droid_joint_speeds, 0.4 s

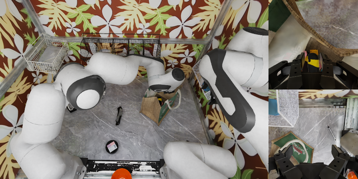R joints -7 -53 -10 -150 -9 99 33, 270 -411 381, 4 -2 -100, -100 0 -4, 85. L joints -37 36 -22 -93 46 131 -119, 469 -257 152, 40 4 -92, -14 -99 -10, 34. Camera -114 -61 887, 63 0 -77, 2 -100 1

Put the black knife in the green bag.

[0.00, 0.00, 0.00, 0.00, 0.00, 0.00, 0.00, 0.00, 0.03, -0.26, -0.08, 0.10, -0.24, -0.29, 0.24, 0.60]
